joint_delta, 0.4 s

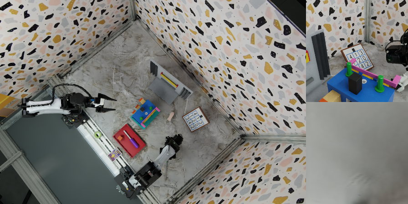R joints 3 113 69 -66 16 -40, 268 -340 17, -29 -29 -91, 71 -70 0, 10. L joints -34 45 41 0 13 0, 236 98 334, 68 -73 -6, -73 -68 0, 47. Camera 289 -169 1508, 10 12 -99, 76 -65 0

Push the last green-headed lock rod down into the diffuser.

R503465551405486499490 L500500500500500500501
